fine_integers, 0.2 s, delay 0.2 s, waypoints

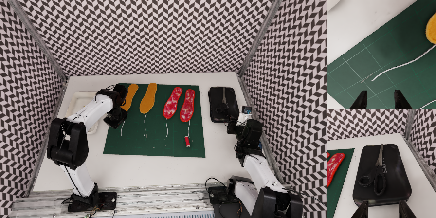R 320 -361 130, 91 -10 -39, -12 -99 -3, 38. L 339 214 72, 6 10 -99, 79 -62 -2, 36. Camera -94 8 877, 54 -3 -84, -5 -100 1
32039,-36064,13005,25778,-1797,17084,3839,33932,21376,7233,-27627,-13386,-1477,3639

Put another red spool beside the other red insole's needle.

32022,-36059,13042,25698,-1808,17149,3710,35403,31318,8233,-25950,-16070,-176,3708
